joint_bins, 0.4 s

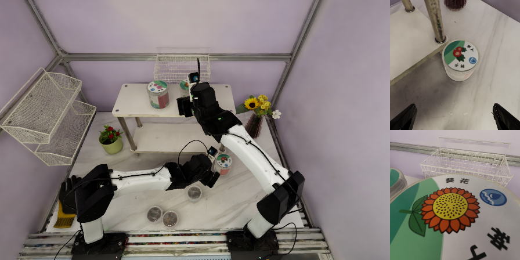R joints 35 93 99 -28 18 5, 428 -62 399, 90 26 -34, 29 -96 3, 83. L joints -64 109 76 -11 -15 -14, 264 -140 134, 54 -51 -67, -69 -73 0, 92. Camera -133 -60 885, 64 -2 -77, -2 -100 1

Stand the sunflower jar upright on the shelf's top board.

126 148 141 133 139 131 217 127 147 146 127 126 126 255
